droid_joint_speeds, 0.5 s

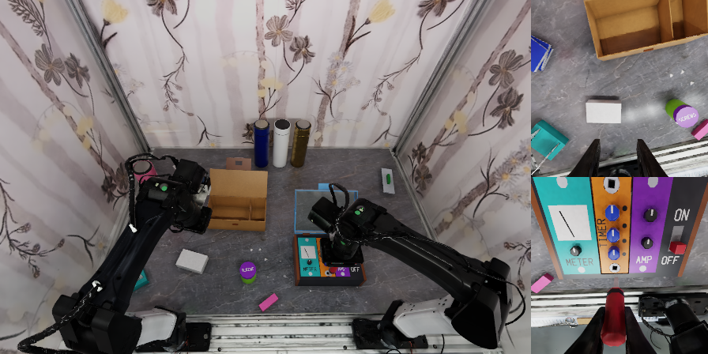R joints 45 80 70 -81 0 47, 155 -147 157, -2 -2 -100, -3 -100 2, 20. L joints -15 75 78 -78 1 0, 249 238 210, 24 -6 -97, -26 -96 0, 35. Camera -116 62 882, 62 -2 -78, -1 -100 1

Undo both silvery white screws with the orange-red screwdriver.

[0.01, 0.00, -0.07, 0.06, 0.01, -0.01, 0.93, 0.00, 0.00, 0.00, 0.00, 0.00, 0.00, 0.65]
